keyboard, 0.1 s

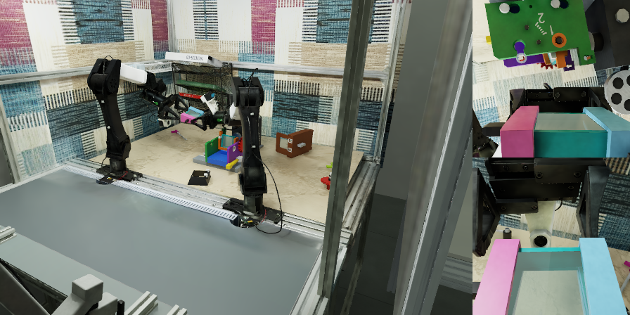R -167 383 1421, -92 9 39, 37 -16 92, 87. L -241 367 1434, 87 43 -23, 33 -18 93, 93. Camera 576, 0 37 93, 100 0 0

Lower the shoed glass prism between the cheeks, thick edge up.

R> x13 L> a3 r1 w1
